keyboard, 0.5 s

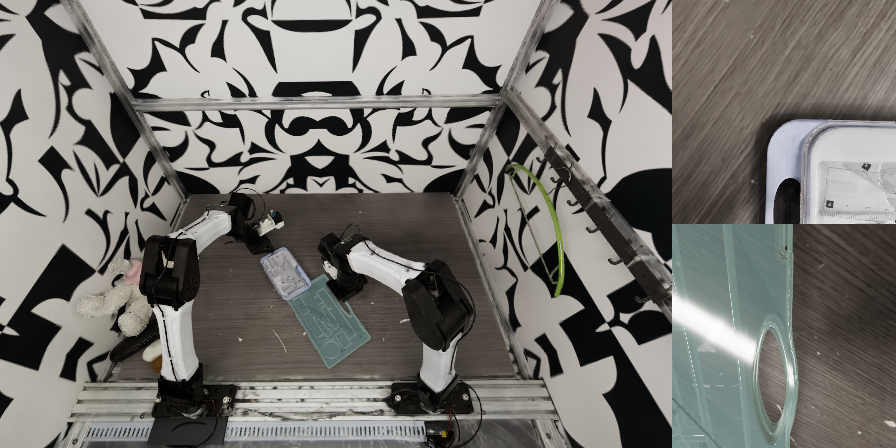R 28 817 376, -1 100 -1, 82 2 57, 19. L -232 835 563, 43 89 16, 58 -13 -81, 21. Camera 889, 0 78 62, 100 0 0

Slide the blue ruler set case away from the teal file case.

R> a2 f1 s1 q1 x1 L> x1
